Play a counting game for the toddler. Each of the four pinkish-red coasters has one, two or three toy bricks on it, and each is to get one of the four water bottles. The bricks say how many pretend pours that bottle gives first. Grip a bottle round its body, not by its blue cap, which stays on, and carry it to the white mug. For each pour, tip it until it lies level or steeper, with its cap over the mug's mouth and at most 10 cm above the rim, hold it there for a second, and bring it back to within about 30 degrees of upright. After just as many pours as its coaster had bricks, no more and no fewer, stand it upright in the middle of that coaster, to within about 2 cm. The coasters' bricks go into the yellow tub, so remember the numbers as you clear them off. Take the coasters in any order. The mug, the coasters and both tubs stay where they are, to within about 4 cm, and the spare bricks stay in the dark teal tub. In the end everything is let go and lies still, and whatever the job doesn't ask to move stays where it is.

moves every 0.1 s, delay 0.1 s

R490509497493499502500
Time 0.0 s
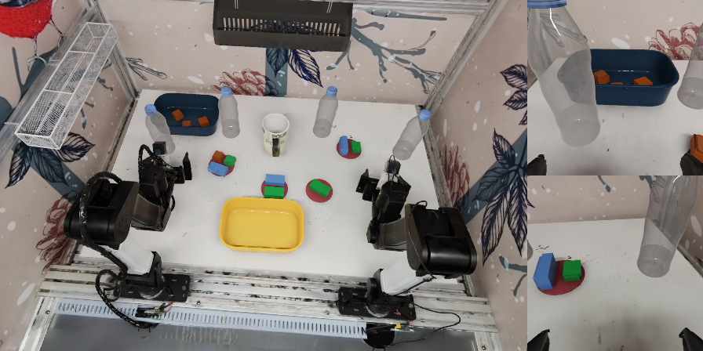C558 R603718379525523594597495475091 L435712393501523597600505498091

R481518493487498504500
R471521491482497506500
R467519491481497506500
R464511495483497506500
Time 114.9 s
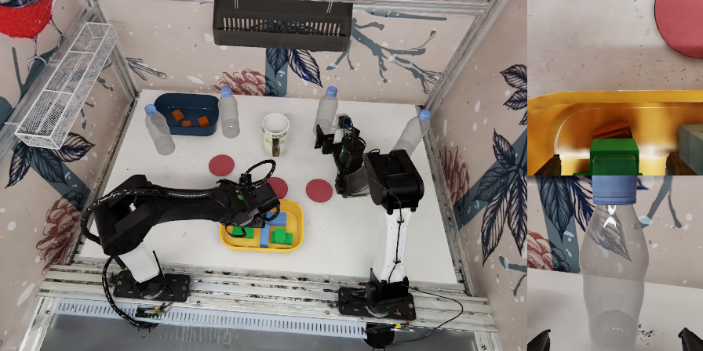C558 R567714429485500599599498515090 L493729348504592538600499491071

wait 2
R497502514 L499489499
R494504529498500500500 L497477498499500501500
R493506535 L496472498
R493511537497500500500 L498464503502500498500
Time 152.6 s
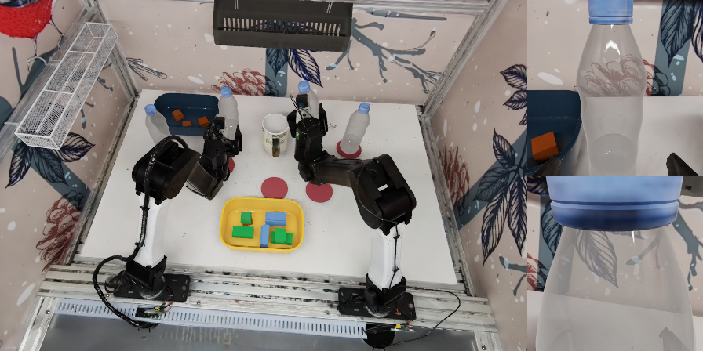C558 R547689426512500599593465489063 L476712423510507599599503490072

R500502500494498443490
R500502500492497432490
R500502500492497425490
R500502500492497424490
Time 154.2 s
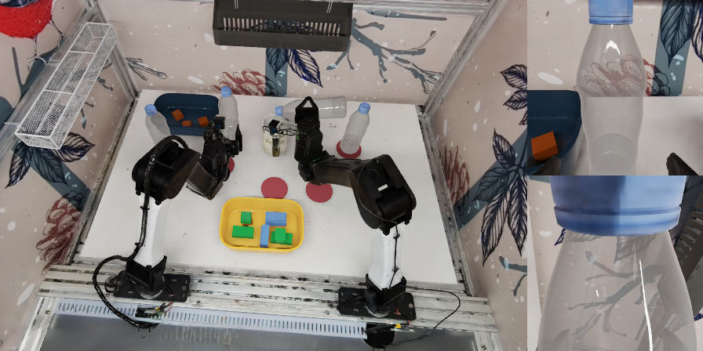C558 R544684427509508599479403510063 L476712423510507599599503490072

hold
R500502500
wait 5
R500501500501500511490
R500501500502501522490
R500501500505502542490
R500500500506502558490
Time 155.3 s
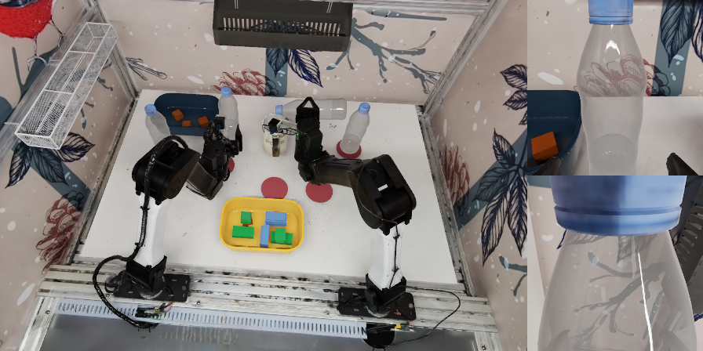C558 R545684426509507599495400508063 L476712423510507599599503490072

R500500500508503570490
R500500500508503576490
R500500500508503577490
R500500500508503577490
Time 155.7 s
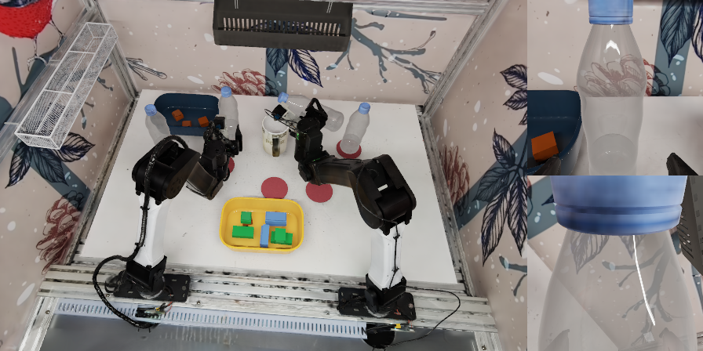C558 R547687426510504599557418497063 L476712423510507599599503490072

R500500500507503567490
R500500500506502557490
R507499489507505541490
R513498477507507529490
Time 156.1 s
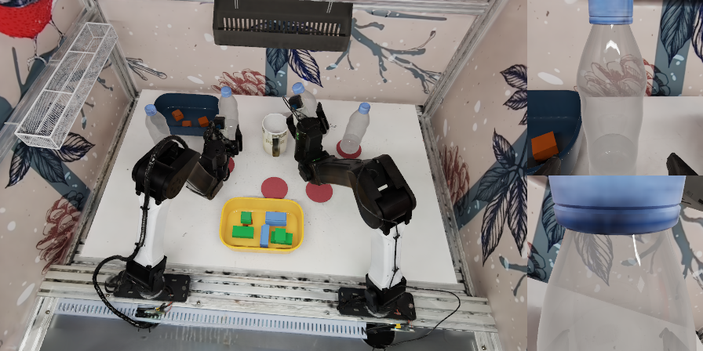C558 R547690426512501599592462489063 L476712423510507599599503490072

R517502464506508520490
R518502458506508517490
R516501462506507514490
R515503462506507513490
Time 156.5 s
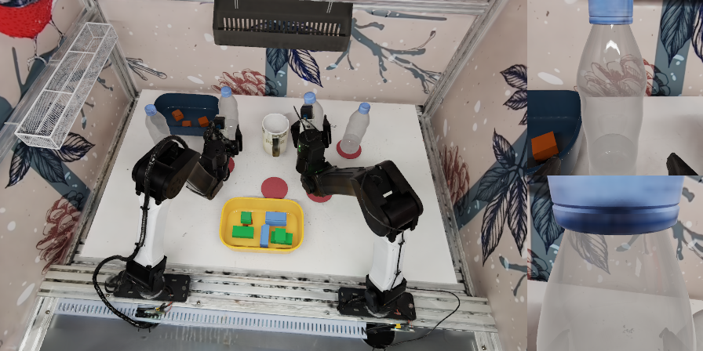C558 R551693414519501598595476482063 L476712423510507599599503490072

R516506460506506512490
R516510457504506512490
R516511457504505512490
R516510457505505512490
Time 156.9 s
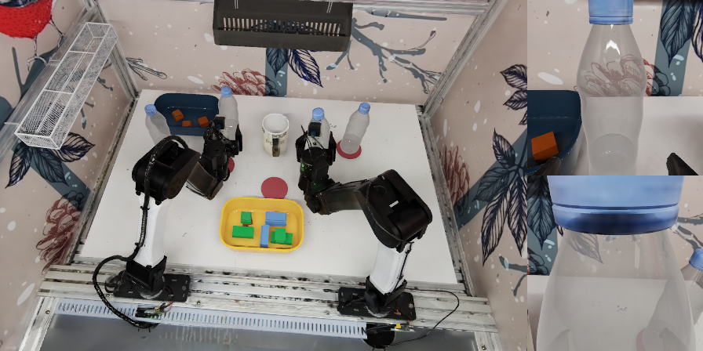C558 R554696400524501597596484477063 L476712423510507599599503490072

R516512458505505512490
R515518460504504511490
R513520465504503511490
R511519471504502510490
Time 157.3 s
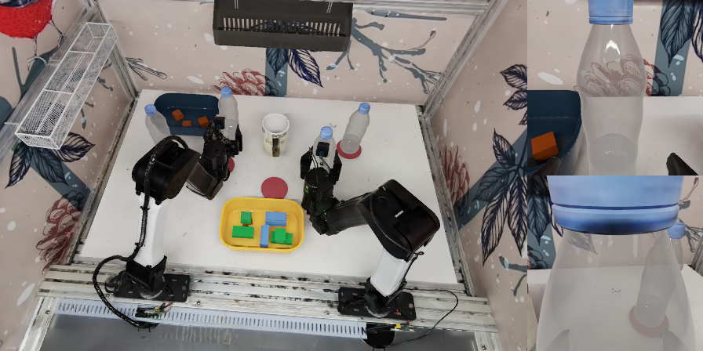C558 R557702388526500597596492474063 L476712423510507599599503490072

R508519481503502507490
R506521489502501504490
R504525494
R504527494
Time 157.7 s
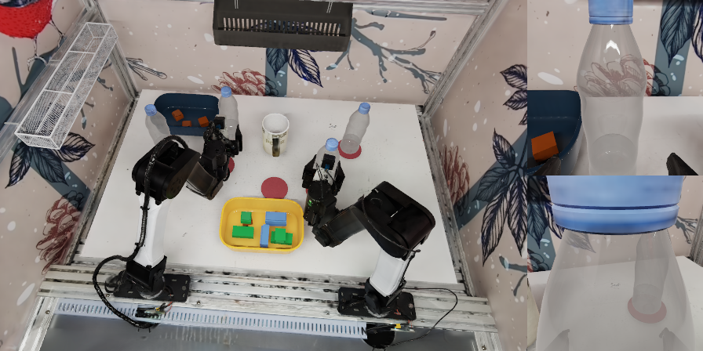C558 R558705384527498596596499473063 L476712423510507599599503490072

R503523495498500500490
R503521495498500500490
R503520495497500499490
R503522494497500498490
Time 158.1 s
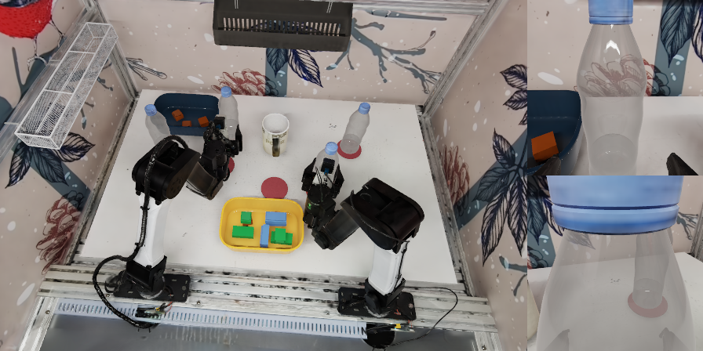C558 R558708384527498596596500473063 L476712423510507599599503490072

R503524494497500498490
R503523494497500498490
R503520494497500498490
R503515494497500498490
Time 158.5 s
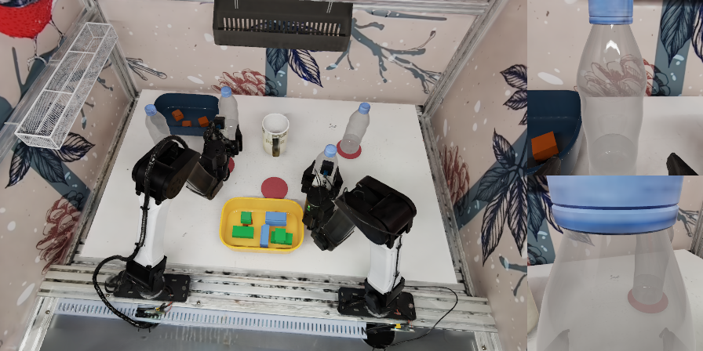C558 R558710384528498596596500472063 L476712423510507599599503490072

R503514494497500498490
R503516494496500498490
R503516495496500498490
R503514496497500498490
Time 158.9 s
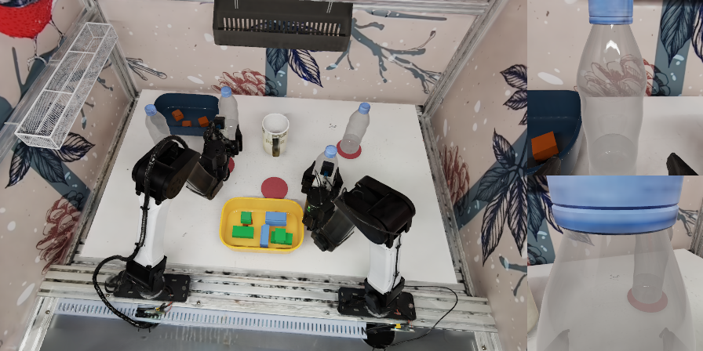C558 R558711383528499596596499472063 L476712423510507599599503490072

R502510498
R501504499
R500502499
R500502499
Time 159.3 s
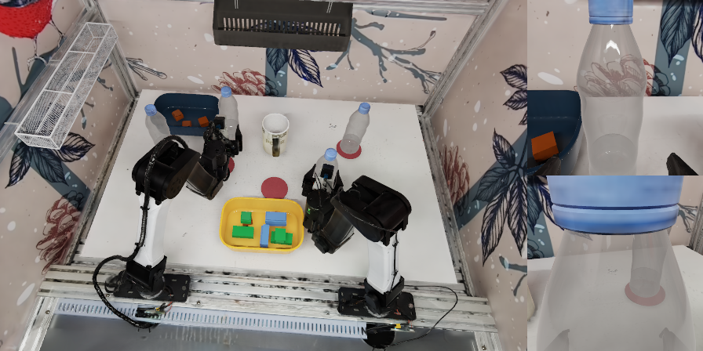C558 R559713383528499596596498472063 L476712423510507599599503490072

R500502499
R500502500
R500502500
R500502500
R500502500
R500502500
R500502500
R500502500
R500502500
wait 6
R500502500499500499528 L500502510499500501519
R500502500499500499528 L501505520498501501519
R501498490497502496524 L501505532498501501512
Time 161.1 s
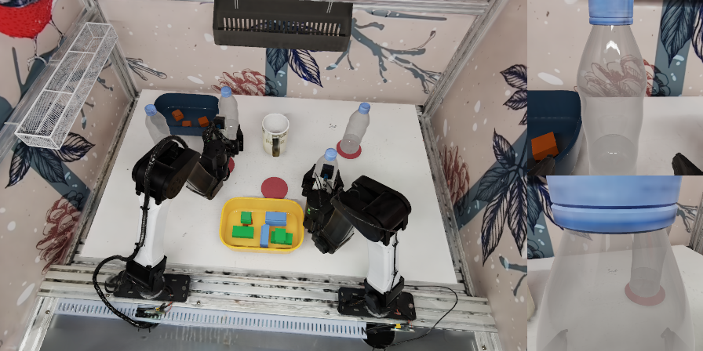C558 R559714382528500596596498472089 L476711425510506599599503490089

R502492481495504494500 L501508539
R500480471497504496500 L502510535497501501500
R499469467501504500500 L503511531497501501500
R501475475501504501500 L504511519497502501500
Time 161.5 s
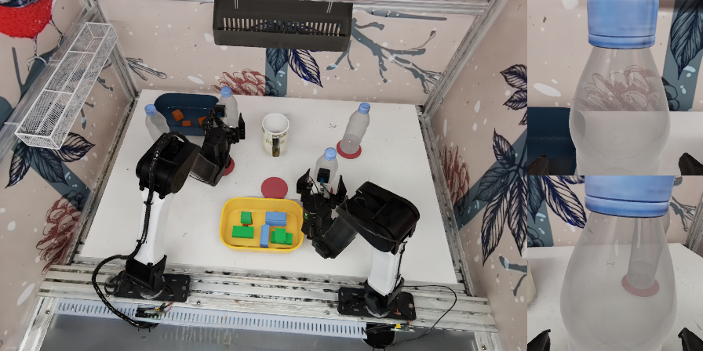C558 R556710375527502596596493473090 L476711437509505600600502491089

R503486473497501496500 L504510515497502501500
R505494470493498492500 L503507513498501501500
R505496476493498493500 L502505512
R509493483494499495500 L502505508
